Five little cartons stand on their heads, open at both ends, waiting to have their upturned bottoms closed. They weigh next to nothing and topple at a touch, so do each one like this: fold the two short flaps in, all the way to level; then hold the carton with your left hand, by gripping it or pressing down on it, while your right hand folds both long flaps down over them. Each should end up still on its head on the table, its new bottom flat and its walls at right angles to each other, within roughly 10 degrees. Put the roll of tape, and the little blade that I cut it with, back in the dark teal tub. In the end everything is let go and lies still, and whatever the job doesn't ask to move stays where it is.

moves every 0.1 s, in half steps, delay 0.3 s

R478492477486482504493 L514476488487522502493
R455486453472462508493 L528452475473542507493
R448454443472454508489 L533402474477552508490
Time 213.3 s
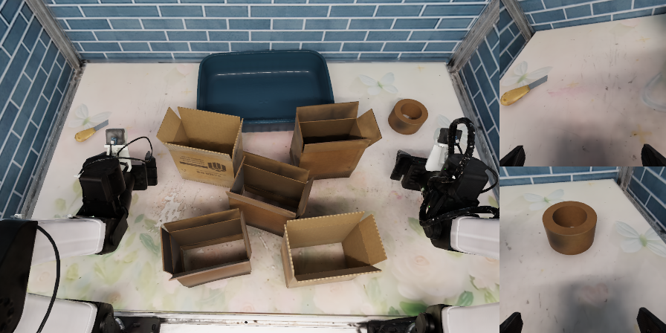C561 R594665345520546587598499478092 L419663350484541590598518509092

R448434445476452510492 L533370479484554506494
R445434446478452510488 L538380470481556507489
R444442442478452510492 L544394459479558508492
R442448437478452510489 L547414455483560509487
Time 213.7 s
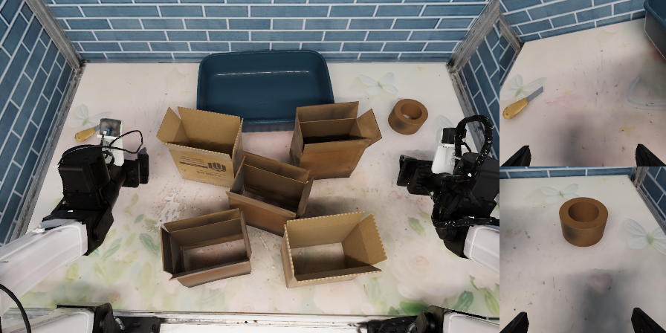C561 R590657339506551586600500492078 L422646349499543590597521491080

R440444436481452509492 L549422456489562509491
R440440436483452509488 L554454445491560510488
R440438434484452510492 L561472437491558508492
R441442432487452509489 L577484417491554508487
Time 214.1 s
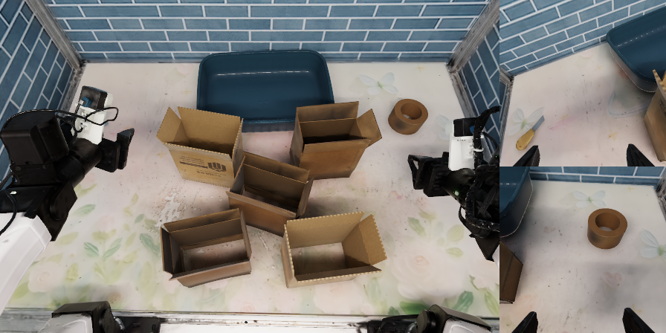C561 R585645332489556582599503512064 L426628346519547586591524466064

R438446427487452509492 L585482404493552508491
R437450425489452509488 L594476396497546510489
R435452424489452509492 L601474392498544508493
R436456422489452509489 L600476394498538508490
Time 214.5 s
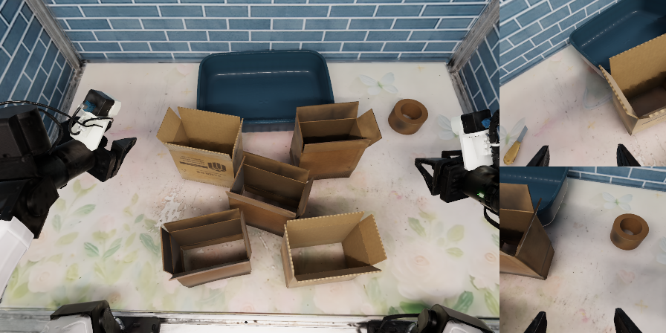C561 R580636326474560576596505528051 L433627338536553577581525446050

R436458422489452509492 L593482398497532510493
R437466418488454511488 L589486405497528510490
R435472416488454513492 L585484411498522508494
R430478406486456512489 L586480413498522506491
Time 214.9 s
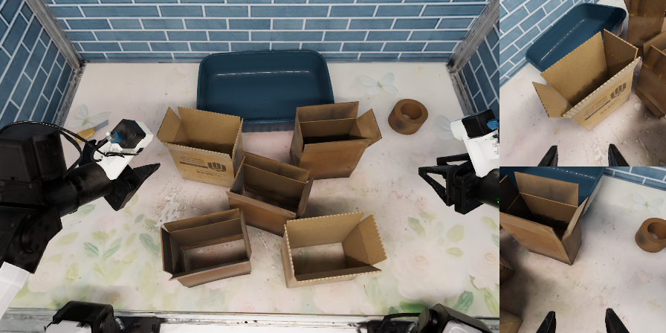C561 R574628317460563567588508546036 L451624322552554566563528427037

R425476401488458513493 L588476416501522504493
R421476395488458513489 L592474415501526504489
R419472392490458514492 L599474415499530502492
R423470402492456512491 L600476415499538504489
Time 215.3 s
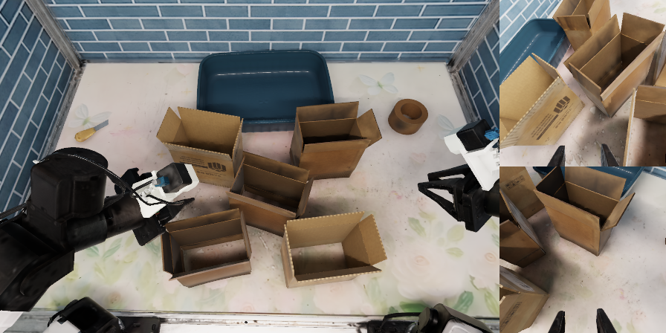C561 R566625306446566552576513563020 L472623302564559549539530413023

R429472410492456512495 L604482418496544505493
R447476438495464511491 L591480440497544503488
R464480460497470511495 L581474459498544501491
R476490476497482511500 L563482485498528499500
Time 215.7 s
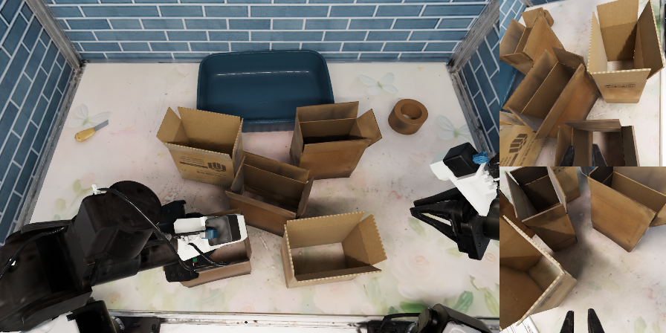C561 R558623294437567539563515576006 L489623285571564529513530405008

R480500482495490511500 L552496501498514501500
R480500484495494511500 L532498503498506499500
R480498484494496513500 L518488503
R481494486495496511500 L513472500503504490500
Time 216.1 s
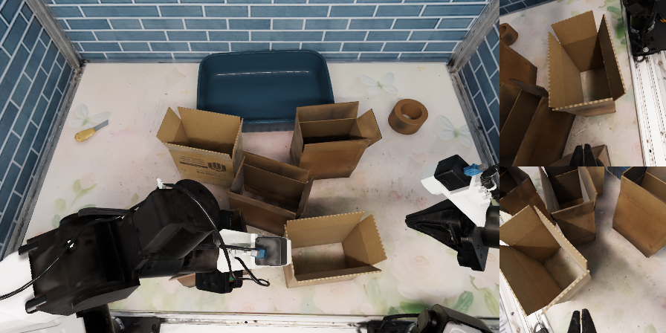C561 R556623291433567532555515582000 L500625282571569516497526403000

R483492487497498511500 L511466499503504489500
R483492487497498511500 L511468499503504490500
R483492487497498511500 L509468498503504490500
R485492487495498509500 L509472498503504490500
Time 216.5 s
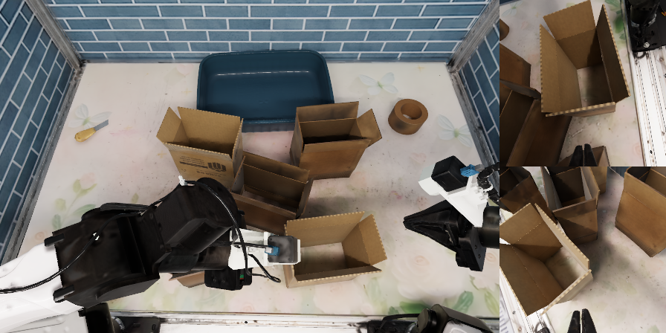C561 R555624290433567530554517583000 L501628282569571515497525403000

R489494488496498507500 L504484499502502494500
R492496491496498505500 L501492498
R497498495 L500494500
L498494499
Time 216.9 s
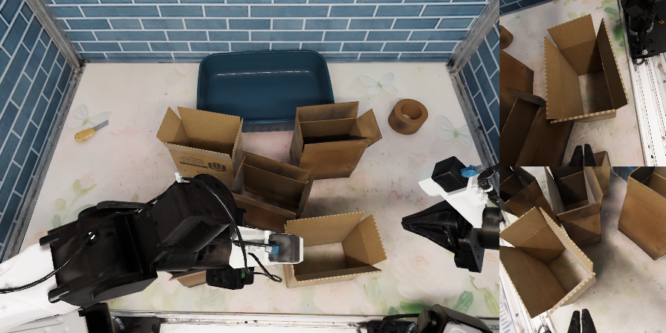C561 R554623290430565529553519583000 L503624282572568515496526403000

L500496500
hold
hold
hold
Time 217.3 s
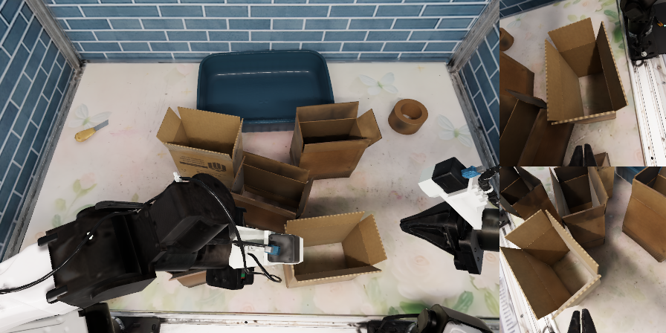C561 R553622289429564529552520583000 L503624282572568515496526403000

R496516505502502499500 L504514507496500513500
R492530512505504497500 L509526511491500524500
R494546513507504498500 L511546512486500531500
R501546517509502497500 L504568507484500533500
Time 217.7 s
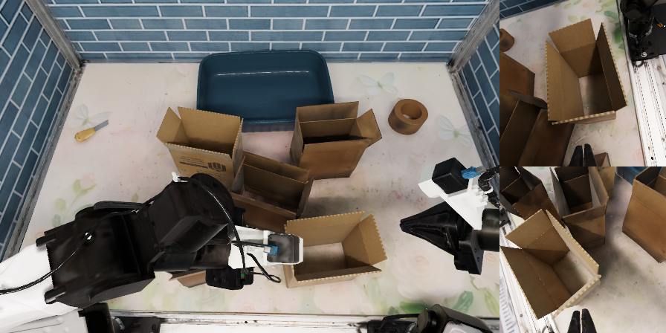C561 R553623289429564529552520583000 L503623282572567515496526404000

R507542519509502497500 L493574502485498531500
R507534519510502495500 L491560502488498526500
R507524519512502495500 L494542500490498518500
R507518517509502497500 L495536503494498515500
